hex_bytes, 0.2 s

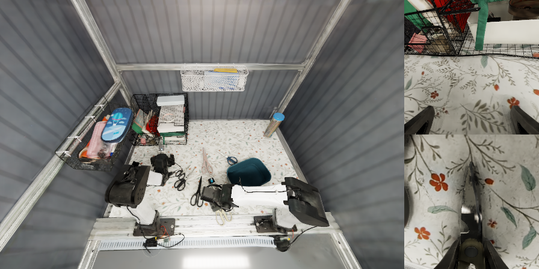R 74 784 160, -8 98 16, 92 1 38, 28. L -273 765 436, -28 47 83, 96 17 23, 90. Camera 798, -1 77 63, 100 1 0

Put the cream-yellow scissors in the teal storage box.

8328046D88018007EFFFF800800800800800800000
